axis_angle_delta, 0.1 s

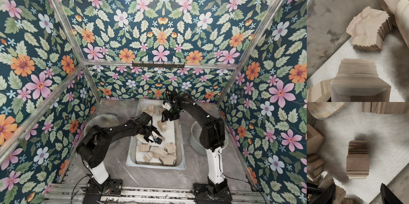R 392 -52 148, 1 35 -94, 41 -86 -32, 65. L 273 2 104, 1 -72 -70, -70 49 -51, 37. Camera -118 34 865, 69 2 -72, 4 -100 1

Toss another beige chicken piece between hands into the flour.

right position: 0.0 0.0 0.0; gripper: 6.4
left position: -0.1 0.1 0.0; rotation: 0.14 0.24 -0.96 0.2; gripper: 3.6
